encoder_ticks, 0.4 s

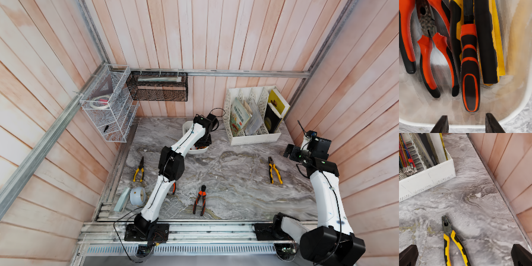R joints -19 62 58 -39 2 2, 303 -417 225, 68 -27 -68, -37 -93 0, 89. L joints -33 142 141 -81 -9 -38, 439 52 87, 19 8 -98, 10 -99 -6, 34. Camera -121 73 892, 63 -1 -78, -1 -100 1
1828,2752,2713,1609,2073,2066,89,1671,3666,3651,1124,1941,1617,34

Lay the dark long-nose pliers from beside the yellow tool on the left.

1828,2752,2713,1609,2073,2066,90,1684,3663,3573,1221,1964,1604,35
